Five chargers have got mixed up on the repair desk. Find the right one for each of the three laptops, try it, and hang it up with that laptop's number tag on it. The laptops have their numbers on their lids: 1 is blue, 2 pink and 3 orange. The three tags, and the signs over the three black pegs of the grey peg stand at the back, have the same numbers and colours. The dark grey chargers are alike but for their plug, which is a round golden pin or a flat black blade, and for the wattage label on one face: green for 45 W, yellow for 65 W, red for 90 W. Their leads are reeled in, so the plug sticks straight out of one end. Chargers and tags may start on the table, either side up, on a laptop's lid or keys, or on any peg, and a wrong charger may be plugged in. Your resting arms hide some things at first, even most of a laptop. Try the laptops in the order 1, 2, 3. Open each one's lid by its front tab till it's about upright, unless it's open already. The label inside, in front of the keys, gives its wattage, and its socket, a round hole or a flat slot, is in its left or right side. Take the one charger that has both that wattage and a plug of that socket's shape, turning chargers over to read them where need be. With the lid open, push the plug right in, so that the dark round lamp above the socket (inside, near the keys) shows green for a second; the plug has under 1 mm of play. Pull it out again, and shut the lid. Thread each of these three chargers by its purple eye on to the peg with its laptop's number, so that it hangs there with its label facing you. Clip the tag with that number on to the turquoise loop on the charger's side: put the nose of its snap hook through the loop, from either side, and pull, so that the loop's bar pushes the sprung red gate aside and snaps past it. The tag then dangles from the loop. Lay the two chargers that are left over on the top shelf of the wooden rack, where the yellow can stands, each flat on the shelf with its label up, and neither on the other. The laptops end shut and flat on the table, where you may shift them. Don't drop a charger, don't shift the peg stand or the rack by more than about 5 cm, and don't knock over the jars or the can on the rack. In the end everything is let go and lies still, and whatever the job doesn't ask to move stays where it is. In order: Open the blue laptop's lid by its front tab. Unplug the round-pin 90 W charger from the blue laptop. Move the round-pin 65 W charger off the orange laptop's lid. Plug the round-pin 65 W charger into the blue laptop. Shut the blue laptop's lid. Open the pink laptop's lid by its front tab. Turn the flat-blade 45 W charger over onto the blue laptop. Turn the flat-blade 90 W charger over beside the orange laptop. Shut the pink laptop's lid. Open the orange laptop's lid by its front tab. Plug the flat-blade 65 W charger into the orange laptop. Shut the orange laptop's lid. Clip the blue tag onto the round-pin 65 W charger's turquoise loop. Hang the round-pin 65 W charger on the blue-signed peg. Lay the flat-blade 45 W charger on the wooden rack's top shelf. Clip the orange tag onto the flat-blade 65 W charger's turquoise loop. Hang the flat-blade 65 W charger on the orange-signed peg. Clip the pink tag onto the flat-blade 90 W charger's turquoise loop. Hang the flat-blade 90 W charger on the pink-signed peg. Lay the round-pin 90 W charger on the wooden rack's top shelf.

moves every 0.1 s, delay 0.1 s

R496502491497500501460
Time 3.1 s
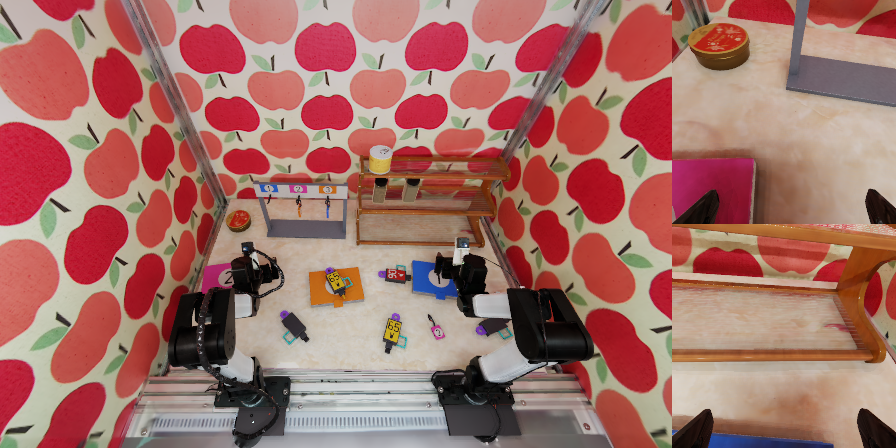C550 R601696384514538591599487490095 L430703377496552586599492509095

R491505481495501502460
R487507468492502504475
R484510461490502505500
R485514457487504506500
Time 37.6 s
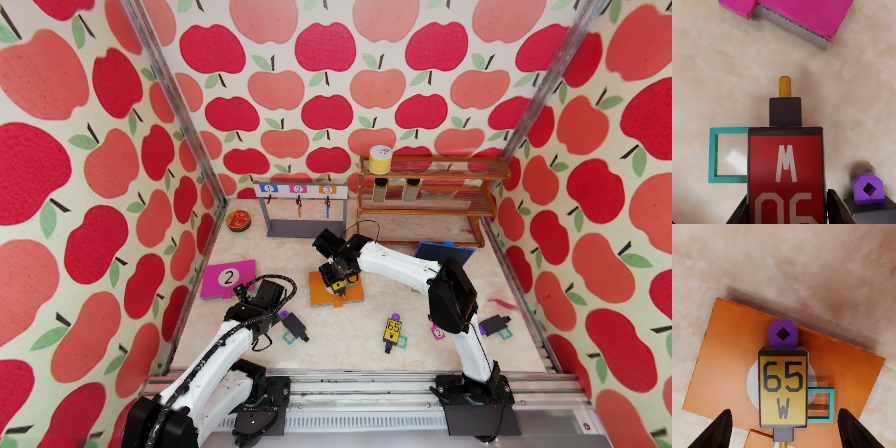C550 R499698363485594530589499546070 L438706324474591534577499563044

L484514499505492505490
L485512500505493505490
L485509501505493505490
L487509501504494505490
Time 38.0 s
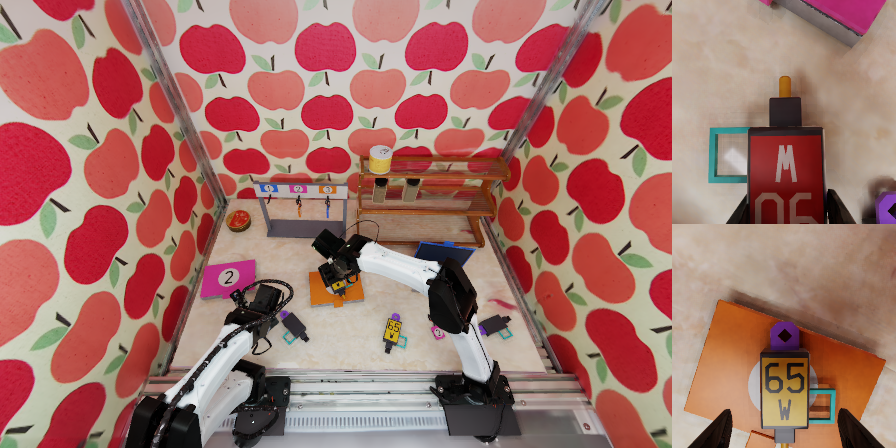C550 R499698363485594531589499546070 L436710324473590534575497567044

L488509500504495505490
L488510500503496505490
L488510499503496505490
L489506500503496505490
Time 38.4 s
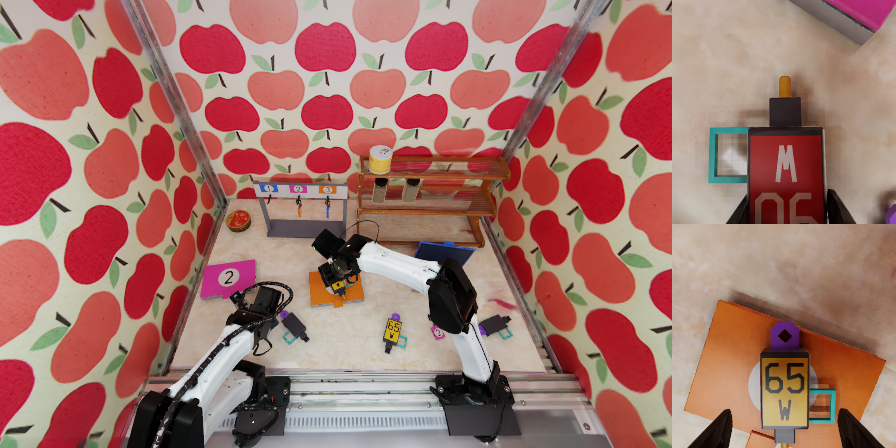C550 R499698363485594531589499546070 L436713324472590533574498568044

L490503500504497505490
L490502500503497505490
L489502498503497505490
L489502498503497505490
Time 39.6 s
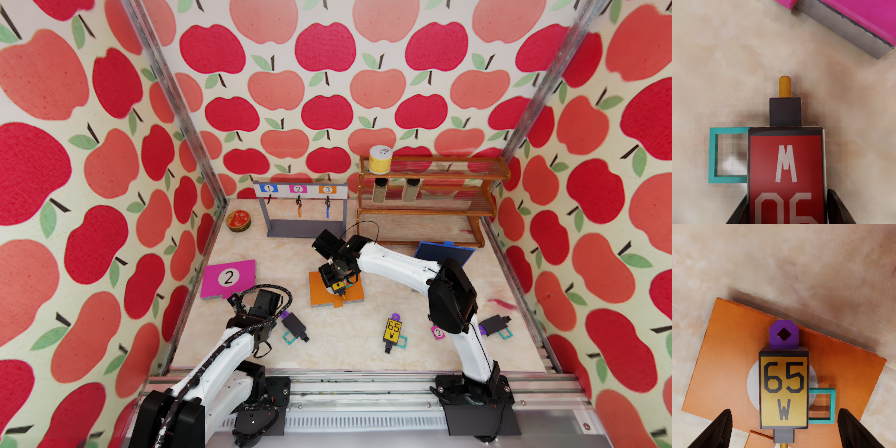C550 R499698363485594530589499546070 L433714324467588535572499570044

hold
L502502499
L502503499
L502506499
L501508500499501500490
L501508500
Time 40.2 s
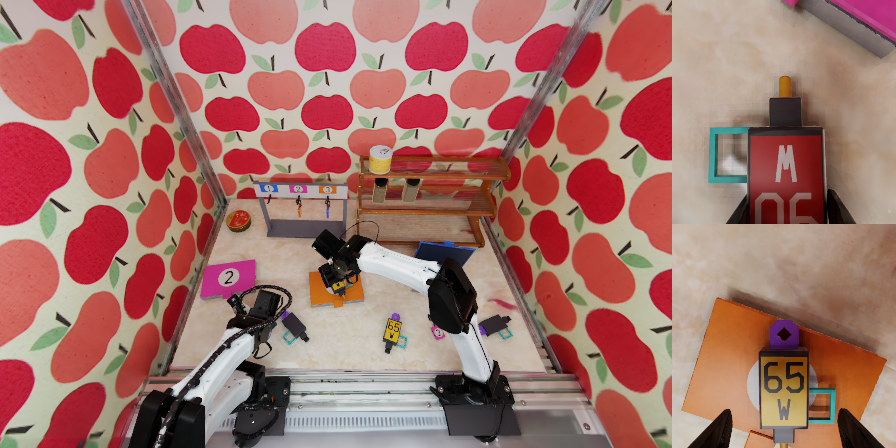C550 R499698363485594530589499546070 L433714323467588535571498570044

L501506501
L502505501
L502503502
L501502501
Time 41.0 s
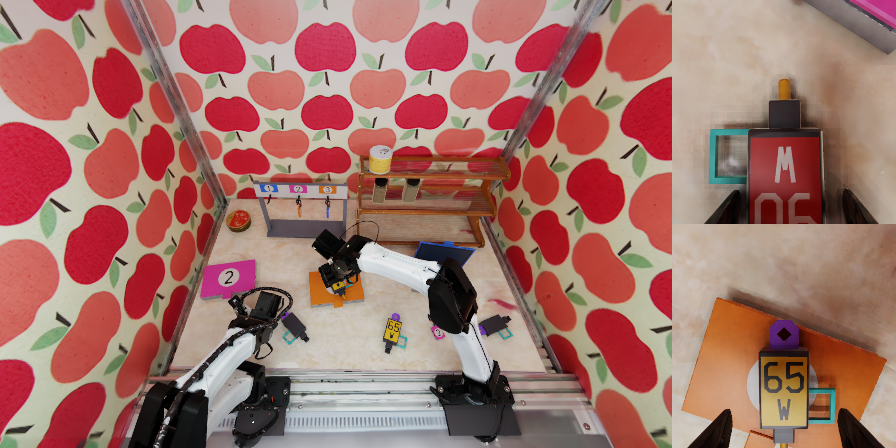C550 R499698363485594530589499546070 L433717324467587536571498570065

L501501498
L502502498
L502502498
L501502498
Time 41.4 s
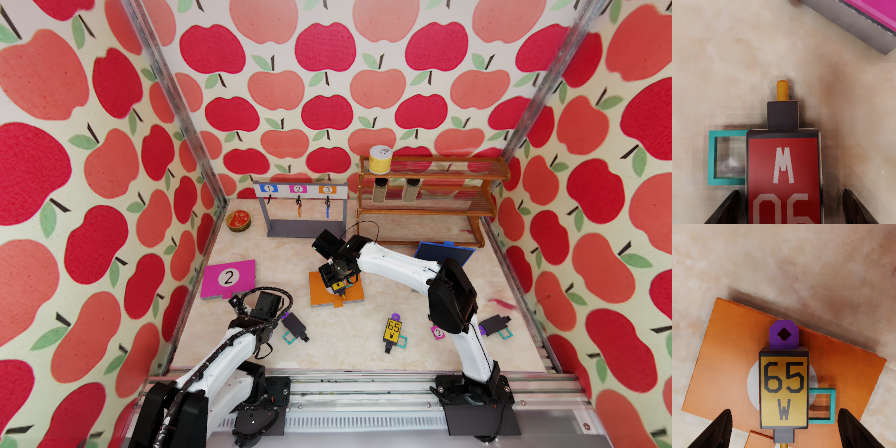C550 R499698363485594530589499546070 L433716324467587536571498570065

L501502498
L501501498
L502502498
L501501498
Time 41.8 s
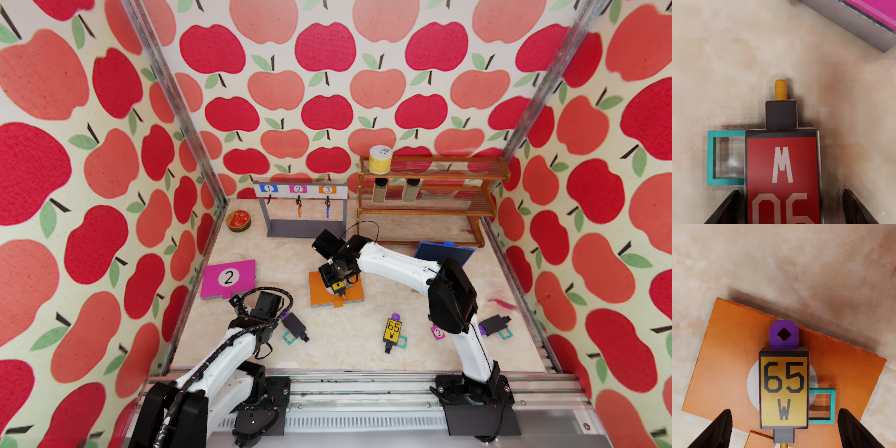C550 R499698363485594530589499546070 L433717324467587536572499569065

hold
hold
hold
hold
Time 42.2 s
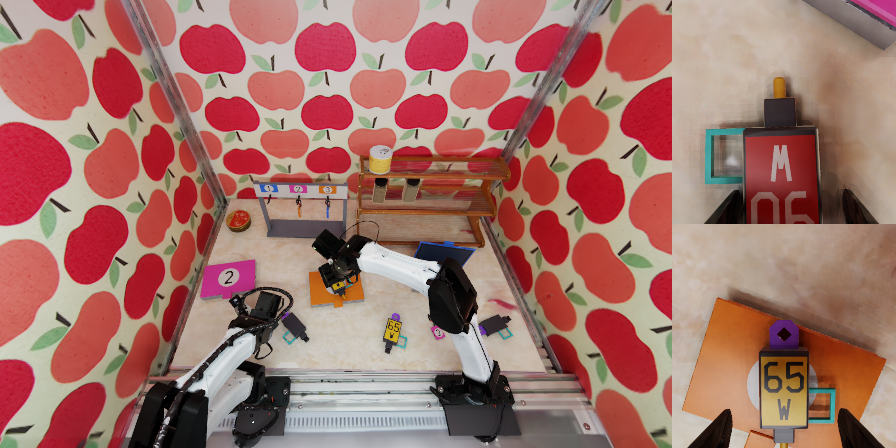C550 R499698363485594530589499546070 L434717324468588535572499569065

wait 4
R499509505
R498516509500501500500
R498517509
R498523510
R498528509
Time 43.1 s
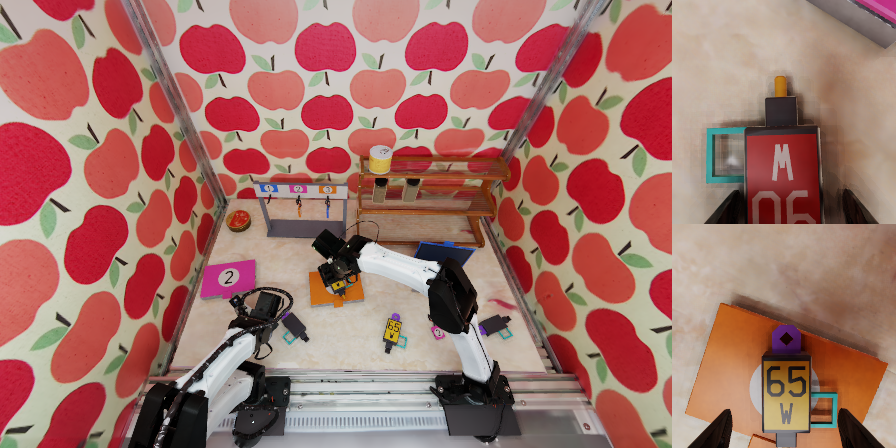C550 R498698363483593532589500546070 L434717324468588535572499569065

R498532509
R499533509
R500531509
R501526508
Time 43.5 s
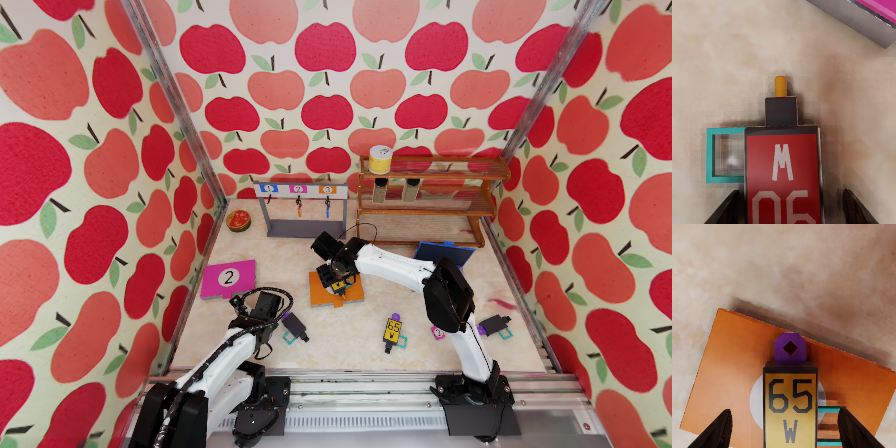C550 R497702364483593532589500546070 L434717324468588535572499569065

R501525508
R502526508
R502528508
R503528507498501497500
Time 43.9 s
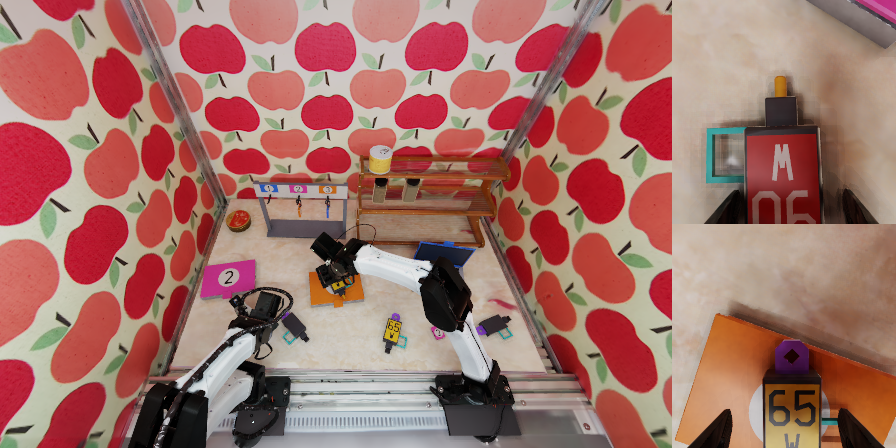C550 R496704366483593532589500546070 L434717324468588535572499569065

R503525506498501497500
R503522505498501498500
R503520505
R504520505498501497500
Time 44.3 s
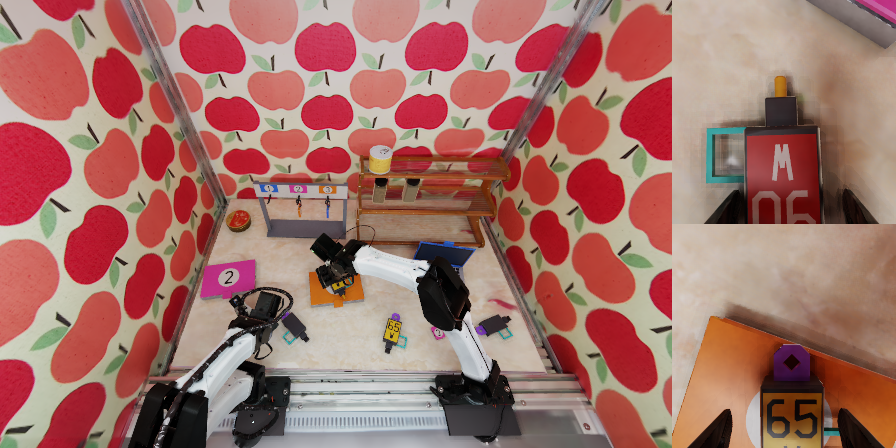C550 R496706366483593532589501546070 L434717324468588535572499569065

R504519505498501497500
R503516504
R501508503
R499500502
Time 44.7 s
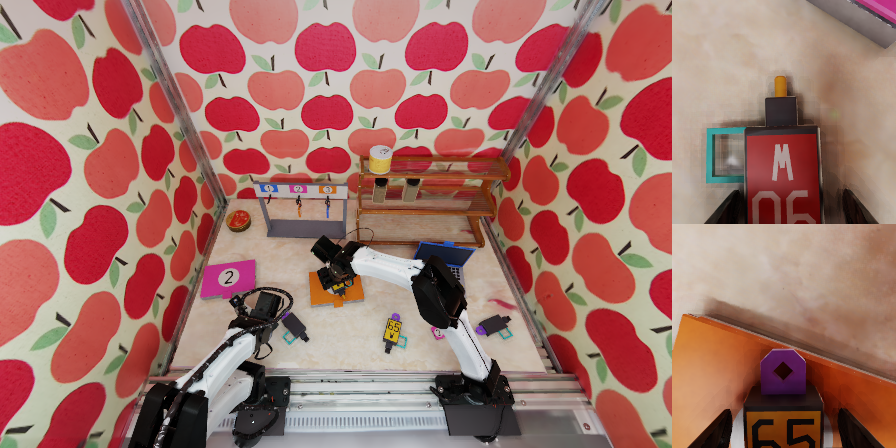C550 R497711367486594530589499545070 L434717324468588535572499569065

R498496502
R498496502
R498496501
R498496501
R499497501
R499498501
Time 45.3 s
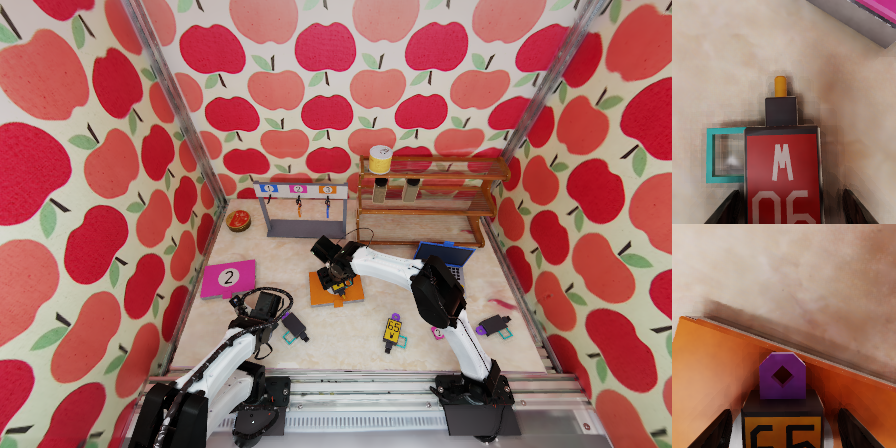C550 R497711367486594530589499545070 L434717324468588535572499569065

hold
hold
hold
hold
R501500499500500500460
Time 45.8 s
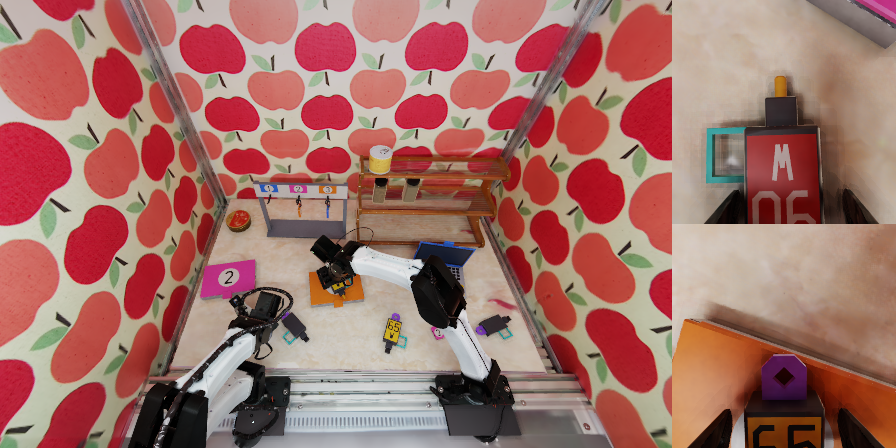C550 R497710367485594531589499546070 L434717324468588535572499569065

R501500499500500500460
R501500499500500500460
R501500499500500500460
R501500499500500500460
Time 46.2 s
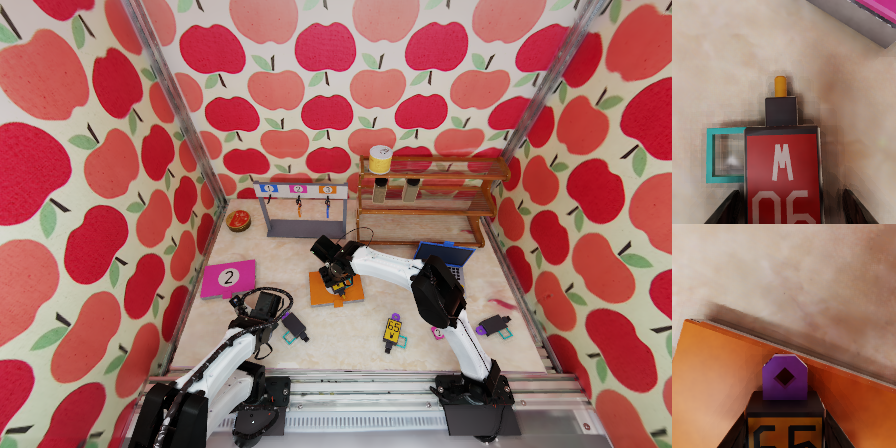C550 R497710367485594531589499546044 L434717324468588535572499569065

R501500499500500500460
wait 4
R501493499 L503492498
R501486499 L505484496
R500475495500498500490 L508468493500501500500
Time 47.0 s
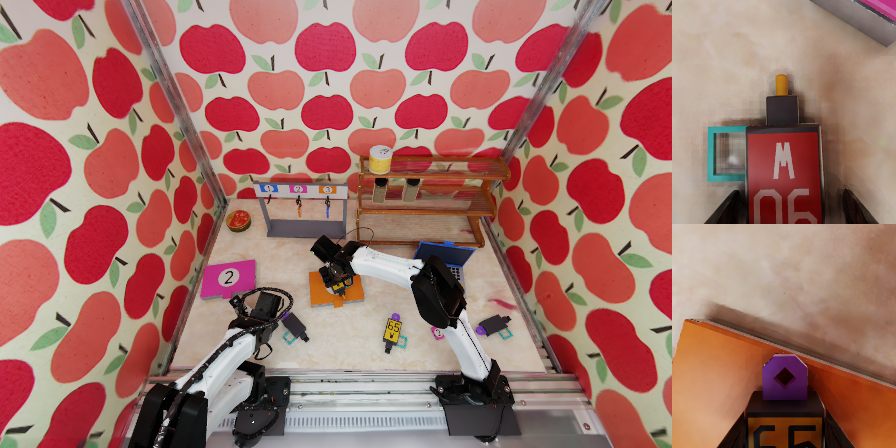C550 R497710367485594531589499546044 L434716323468588535573499568065

R500463491500497500490 L508454494501501501500
R500460478500491500490 L502451497499506502500
R500460468502487502490 L495457497496510503500
R497467468502487503490 L491472496495510504500
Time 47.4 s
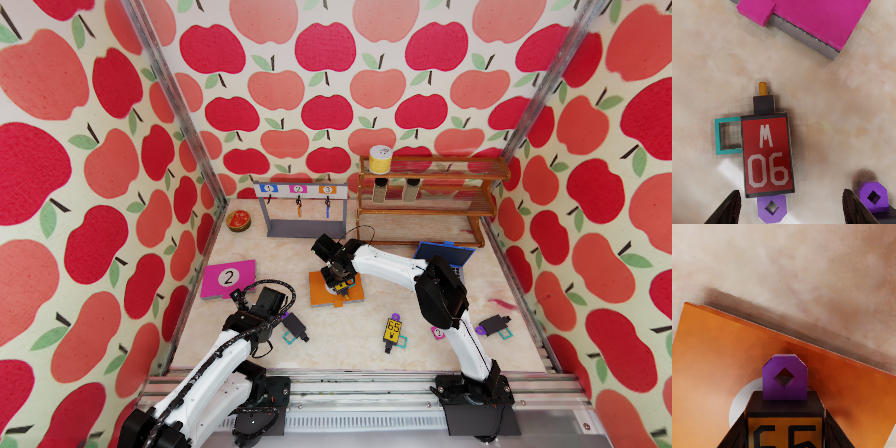C550 R499706364487595529588497548044 L437703324472587541576495564065

R498480461501485502490 L494482498494514504500
R497490461500483502490 L498487502494517503500
R500495457500482501490 L499486507496519502500
R498494456500481503490 L501485511498520501500
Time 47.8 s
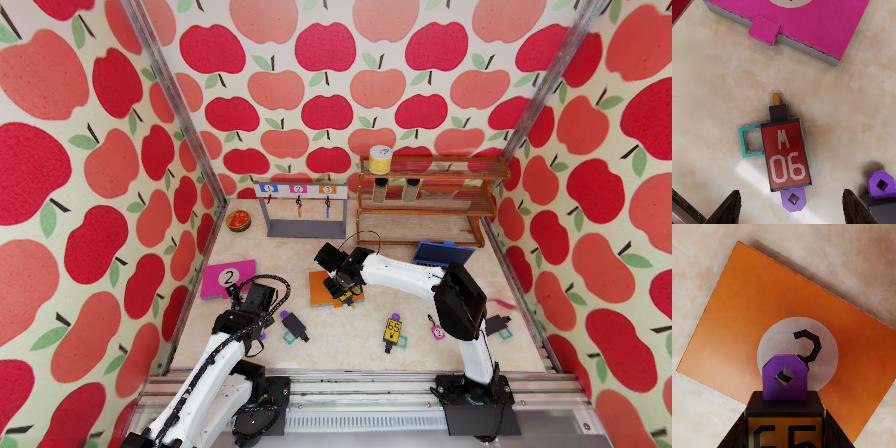C550 R501703352484595526579497561044 L434698323472588538582502557065

R494492457502481505490 L502486513499521500500
R493492458502481506490 L503487515500522500500
R493496459502481505490 L503487517501522500500
R493499459501481505490 L503485519502523500500
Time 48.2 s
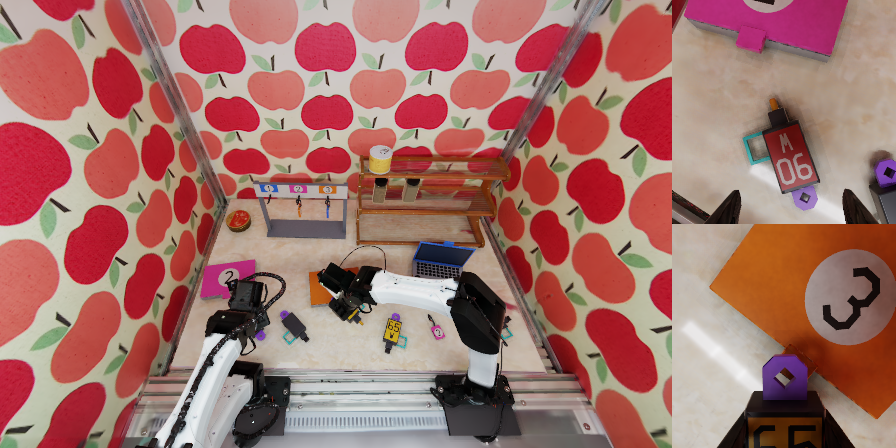C550 R504705337481596522567496574044 L432697323476590537590506543065

R493501460501481505490 L503484520503523500500
R493508466501484505490 L502483522503525500500
R491511474501487505490 L503484523502527500500
R489508485501492505490 L503485521503523500500
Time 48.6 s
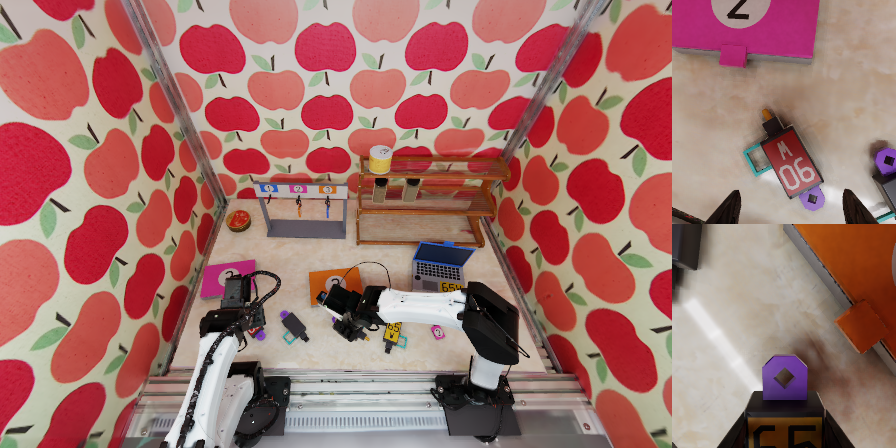C550 R506710325478596518553496585044 L431696326483591538596507526065

R488506493501495506490 L504484522504525500500
R487506498501497506490 L502483523504526501500
R489504499500498505490 L500481525504528501500
R490501499500498503490 L500481526504530501500
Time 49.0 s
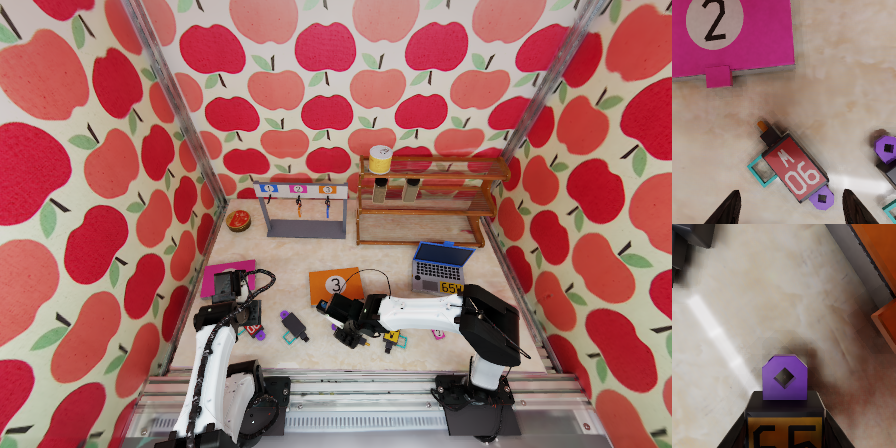C550 R505713322475595518549497587044 L429695329490592538599508506065

R491499499500498503490 L502483522505524500500
R492500498 L503483520505522500500
R493500498 L503483518505520500500
R494501497 L501481518505519500500
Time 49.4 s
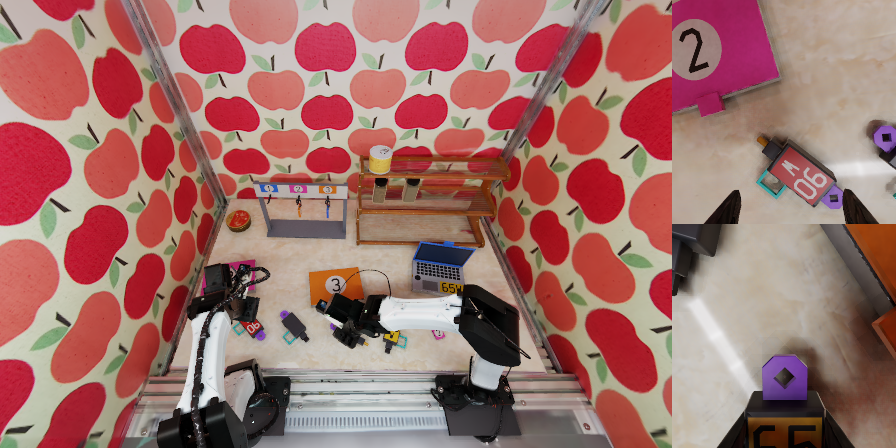C550 R504713323473594518549497587044 L428693333498593536598509483065

R495501497 L502484516504516500500
R496501498 L503485514504516499500
R497500499 L503486512503515499500
R498499500 L502486511504511499500
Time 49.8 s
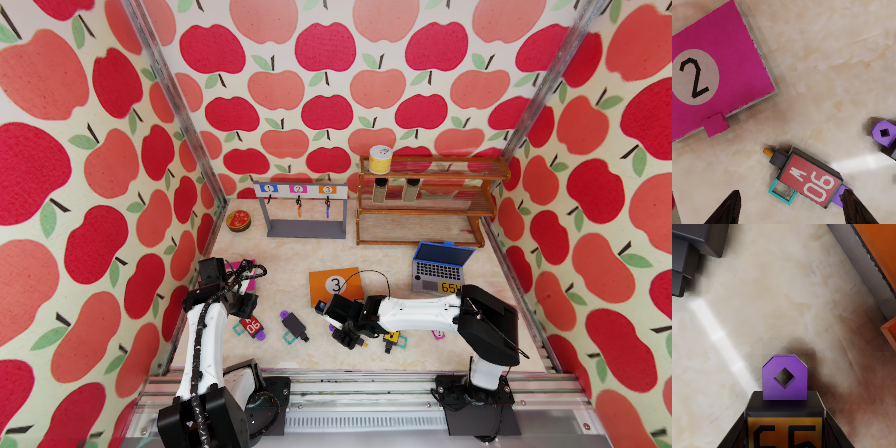C550 R504714322472594517548498588044 L428691336502593536595509471065

R498498500 L503488509504508499500
R498498501 L503490508504505498500
R498498501 L503490508504504498500
R498498501 L502490508504503497500
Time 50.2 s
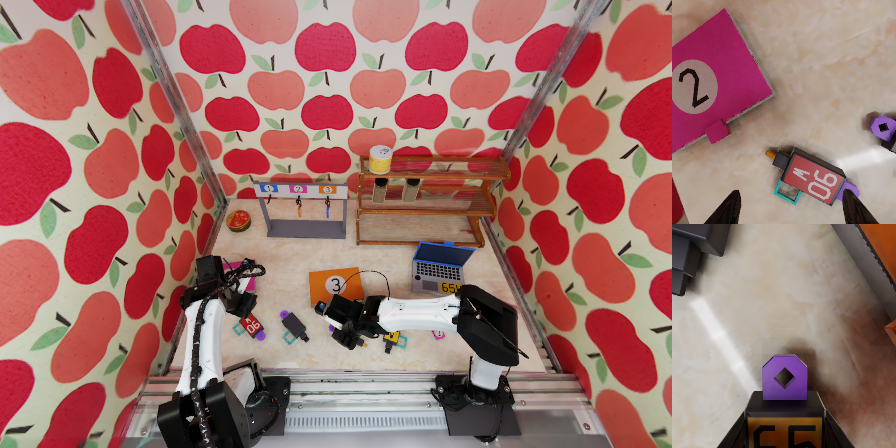C550 R504714322472594517547498588044 L428690336503593536593510465065

R498498501 L502490508504502497500
R498498501 L502492507504502498500
L502495504502501499500
L501498503
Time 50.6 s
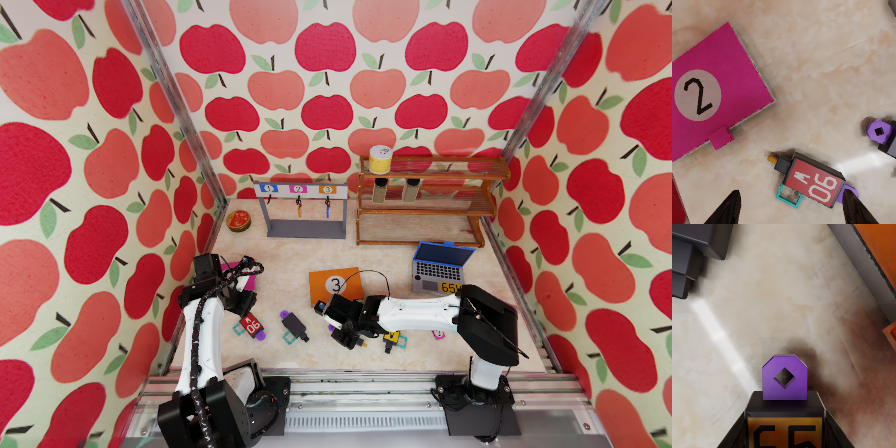C550 R503713322472594517548498588044 L428688338505592538593509464065

L500498502
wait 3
R501502500
R501504500
R501506500
R500509500500501501490
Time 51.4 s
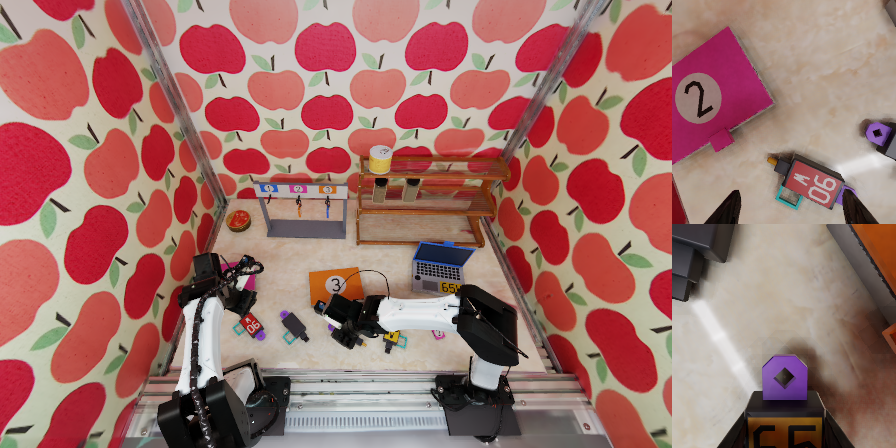C550 R503714322471594517548498588044 L428688338506592539593509464065

R501509500
R502509499
R505510498
R506510498
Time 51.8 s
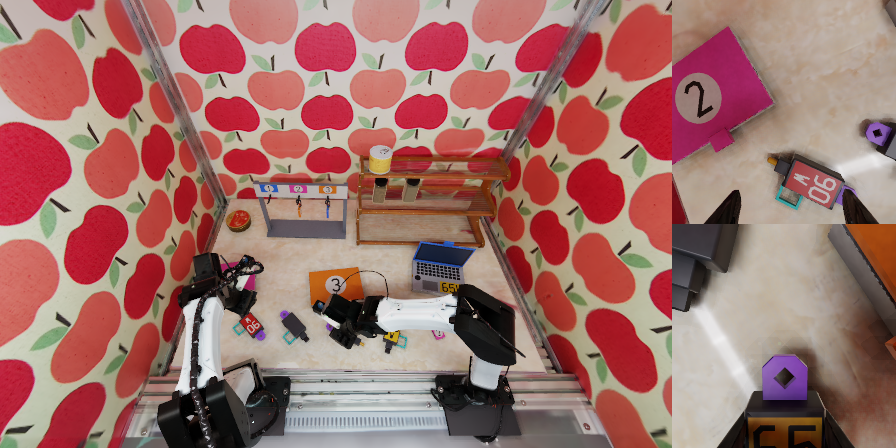C550 R501714323469593518548499588044 L428688338506592539593509464065

R507509497
R507508497499501498522
R507507497499501498522
R507507497499501499520
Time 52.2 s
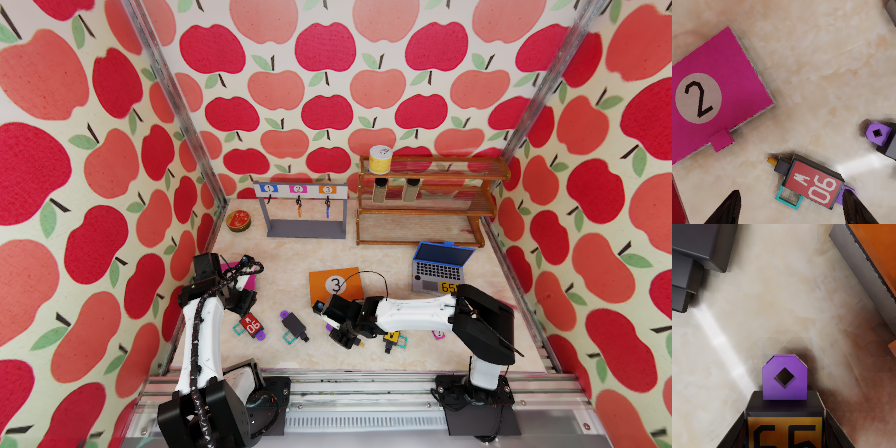C550 R501715323469593518548499588054 L428688338506592539593509464065

R508507497
R508507497
R505504498
hold
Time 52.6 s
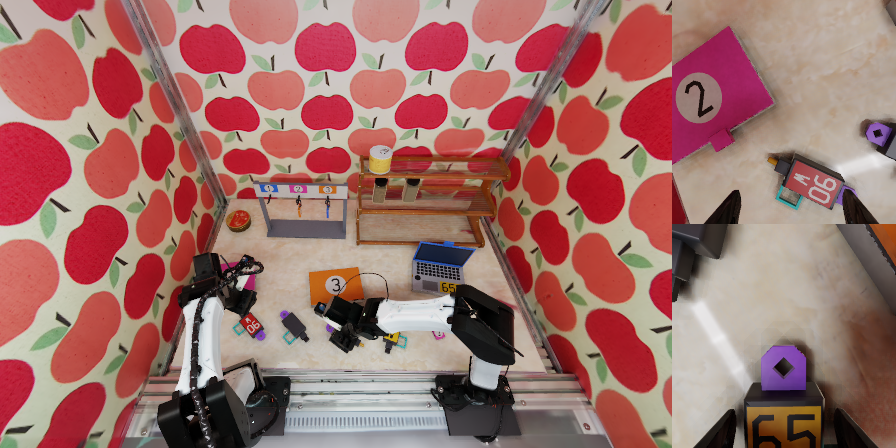C550 R503717322470594518548499588064 L428688338506592539593509464065

hold
hold
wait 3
R502490499 L507502499500505499505
R504482498 L513503498500509499505
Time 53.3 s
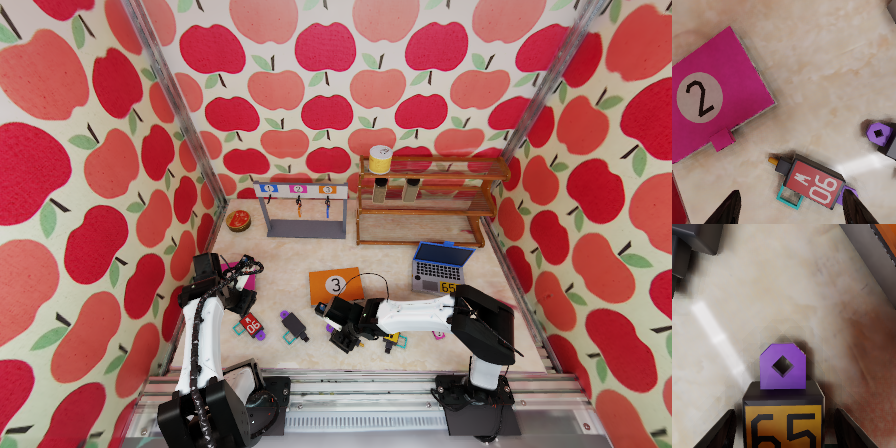C550 R503717322470594518548499588064 L428688338505592539593510464067

R511469499500501500500 L522506496500516498500
R516458501500503500500 L530508494499521497500
R515460502500503500500 L528509492499520497500
R523465507499507499500 L529511489498520496500
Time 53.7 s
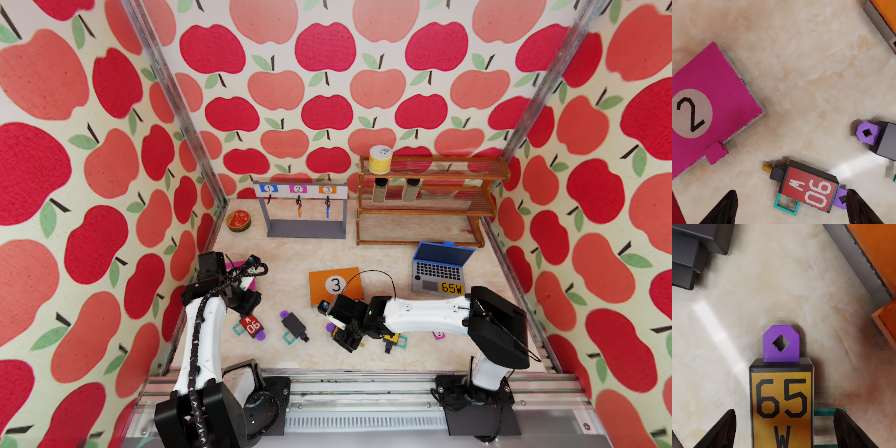C550 R506710321470594518549499587064 L432687339510592539588510453070

R531471512498511498500 L530513486497521496500
R537474515498513498500 L531514485497521496500
R540475515497514498500 L531514485497521495500
R543478513497515497500 L531514484496521495500
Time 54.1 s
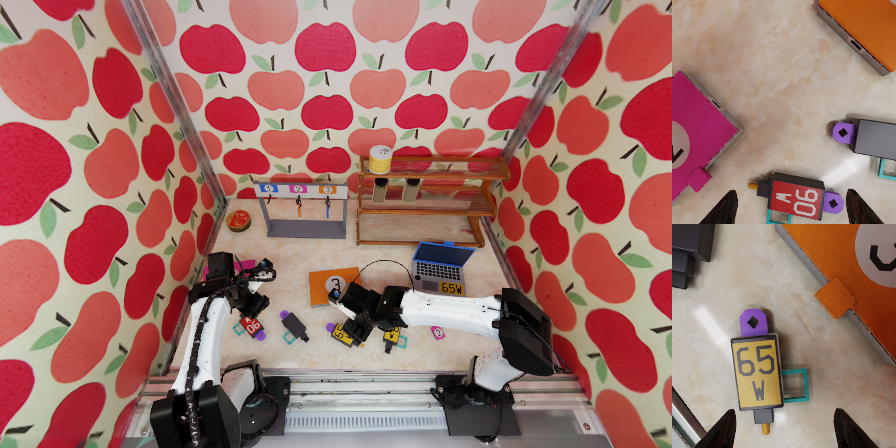C550 R513700325471594520557500582064 L439689339518592536578509438070

R546481512496515496500 L531513485496521495500
R547482512496515496500 L532514484496522495500
R547482512496515496500 L531515483495522495500
R546482511495515496500 L530515483495521496500
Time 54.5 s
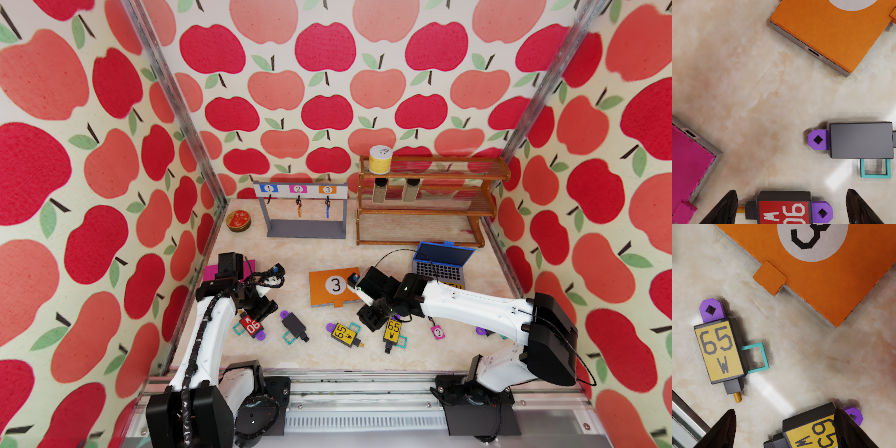C550 R525693330475594523569501572064 L447691338526591532565508425070

R546482509495515496500 L530514483496521496500
R545480509495514497500 L530514483496521495500
R543477510496514498500 L528514483496521495500
R542474512497514498500 L528514485496521495500
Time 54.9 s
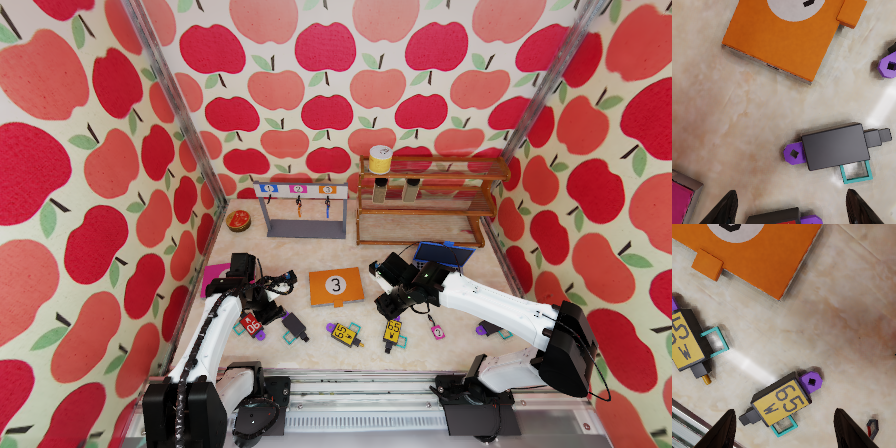C550 R539689335482596523580501559064 L455693336532591525550506413070

R540472512497514499500 L529513485496521495500
R540473511497513499500 L529512485497521495500
R541474510497513499500 L528512484497521495500
R541474509496512498500 L528511484497521495500
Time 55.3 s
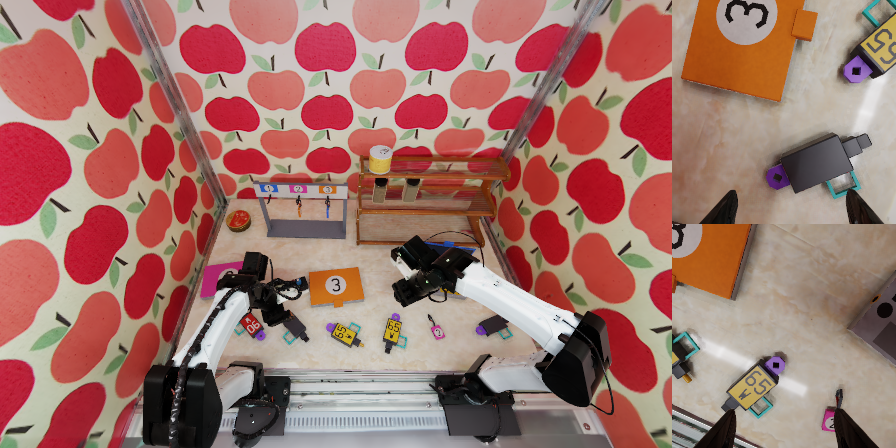C550 R552682340486596523590502544064 L463695335538591516532504405070

R540474509496511498500 L527512484496521496500
R540474509496511498500 L527511484496521496500
R540475508496511498500 L527510485497521495500
R539477507496511498500 L526507487498520495500
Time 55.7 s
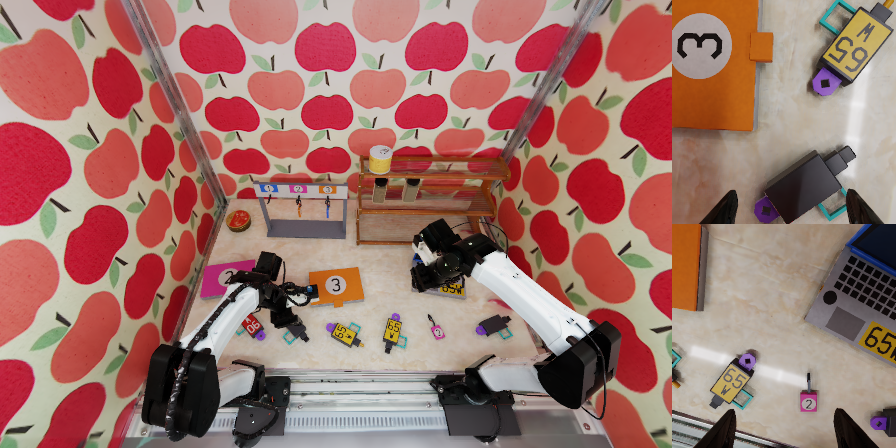C550 R564675346491597523596502528064 L471698333541591506513501401070

R535480506495509498500 L530506487498523494500
R531484505495508498500 L534506487498526494500
R520490501495504499500 L537506487498528493500
R510494498496501499500 L535505487498527493500
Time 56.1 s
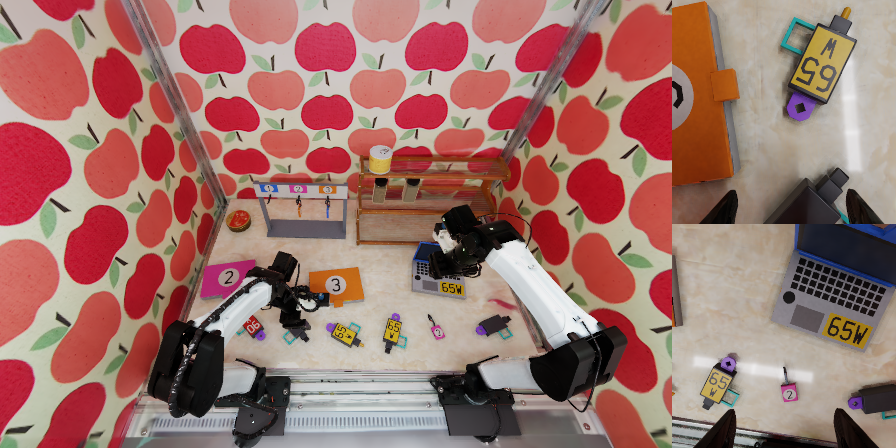C550 R575669350495597523599502515064 L480701331543590495491499400070

R503497496497498499500 L526503488498521494500
R501497497 L522501489498518494500
R501496498 L519501488498516495500
R501496499 L518502487497515495500
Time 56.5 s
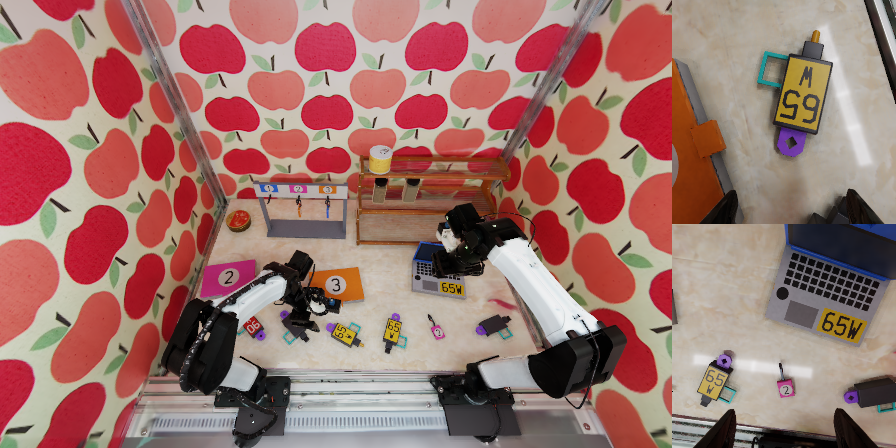C550 R577669349496598521599501515064 L488703330544589487471500404070

R501496499 L516502487497514496500
R501498499 L513502488497511496500
L512501489497510496500
L511501488496510496500
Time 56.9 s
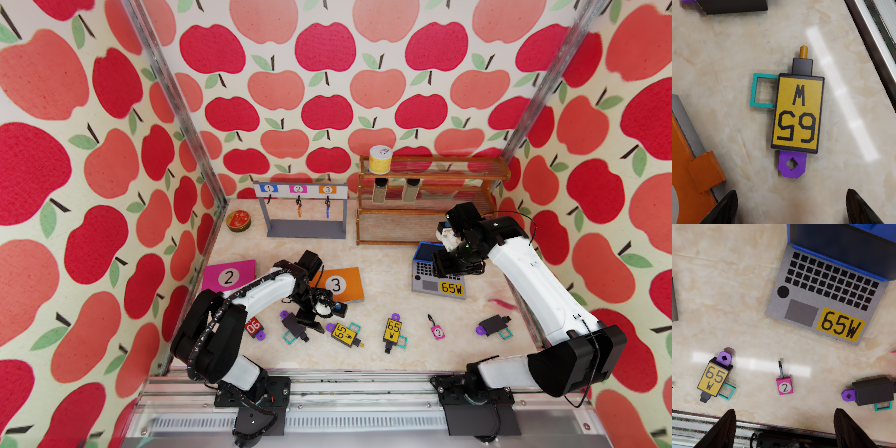C550 R577668349496598520599501516064 L493704330543589482460501408070

L511501489496510497500
L510501488496510497500
L507500488495507497500
L503500488495505497500
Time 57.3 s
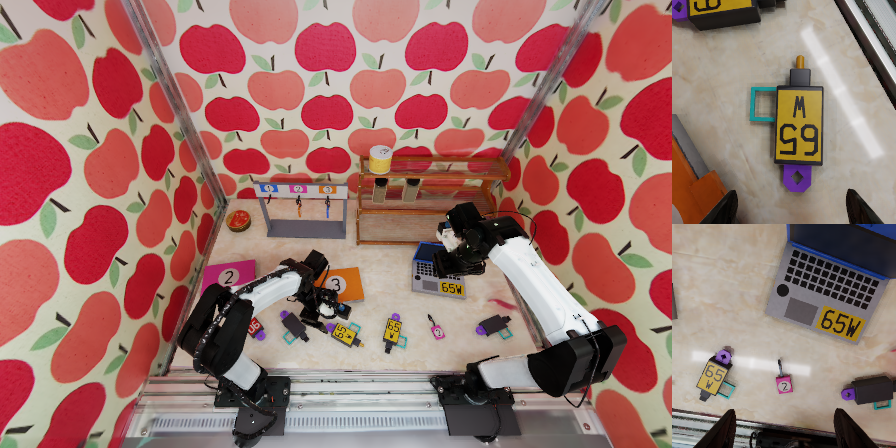C550 R577668349496598520599501516065 L496705329542588479453502412070

L501500488495504498500
L501500488495503498500
L501500488495503498500
L501500488495503498500
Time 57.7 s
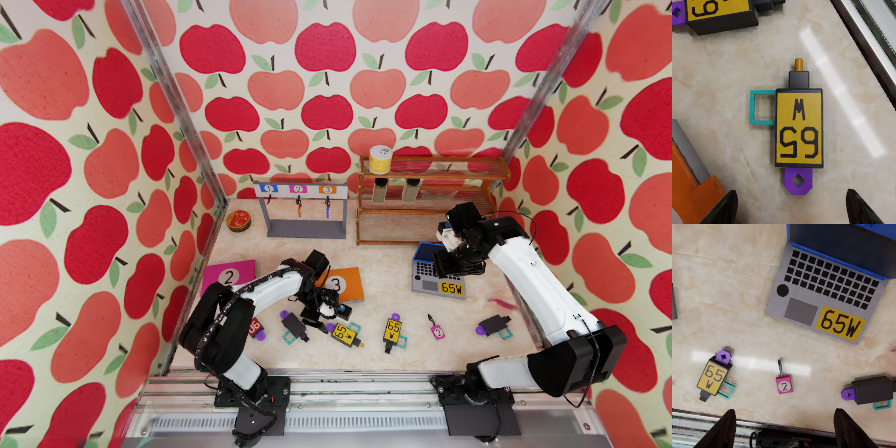C550 R577668349496598520599501516065 L497705329543588479452503412070

L500500489495502499500
L499501491495502500500
L498501493496501500500
L498501496
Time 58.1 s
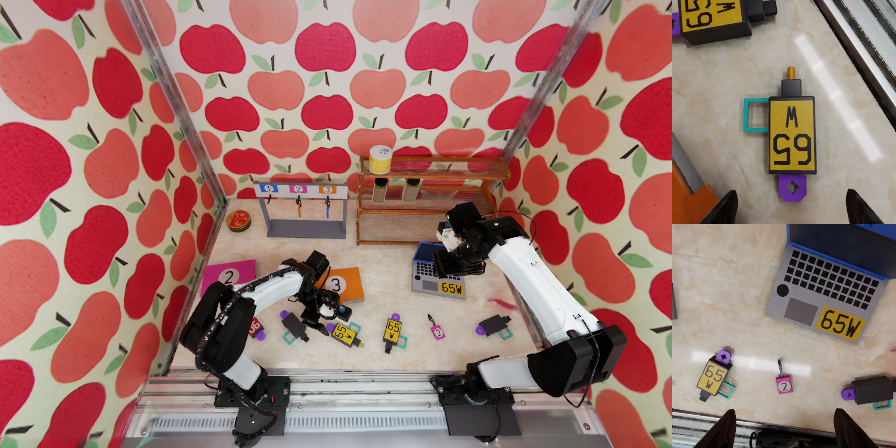C550 R577668349496598520599501516065 L497705327544586474450500414070

hold
hold
hold
hold
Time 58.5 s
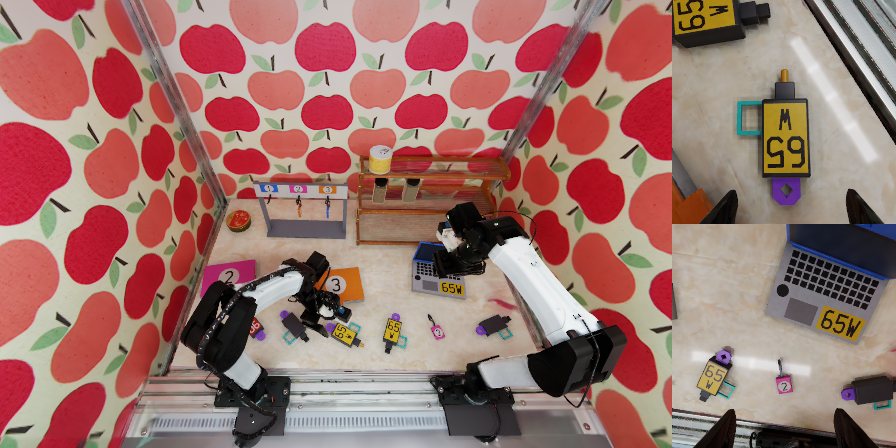C550 R577668349496598520599501516065 L497705326544586473449499414070

L504508498
L508516496
L507516497
L508519497
L509517500501497500500
L510517499502497500500
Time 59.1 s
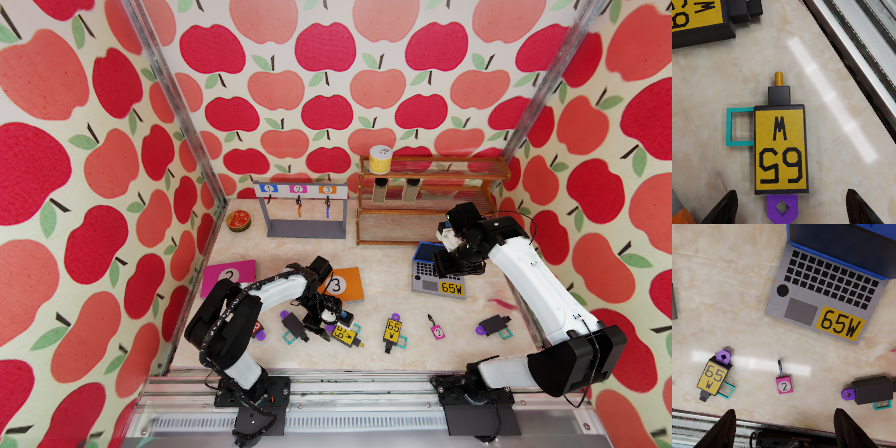C550 R577668349496598520599501516065 L499709325543586472448498415070

L509516500501497500500
L507513502502497500500
L506511503502497500500
L505511502
